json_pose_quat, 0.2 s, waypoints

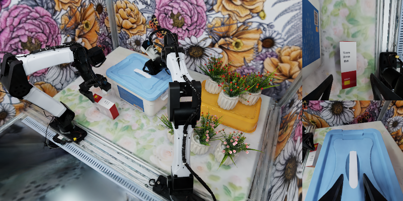R 380 69 235, 11 78 -61, 99 -15 -2, 39. L 170 220 144, -1 -27 -96, -100 5 0, 77. Camera -265 -341 810, 59 35 -73, 51 -86 0
{"right": {"position": [0.380, 0.069, 0.235], "rotation": [0.293, -0.683, -0.582, -0.329], "gripper": 0.039}, "left": {"position": [0.170, 0.220, 0.144], "rotation": [0.099, 0.685, -0.716, 0.093], "gripper": 0.077}}

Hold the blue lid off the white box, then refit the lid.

{"right": {"position": [0.384, 0.089, 0.219], "rotation": [0.282, -0.690, -0.588, -0.314], "gripper": 0.040}, "left": {"position": [0.179, 0.217, 0.119], "rotation": [0.100, 0.687, -0.713, 0.093], "gripper": 0.078}}
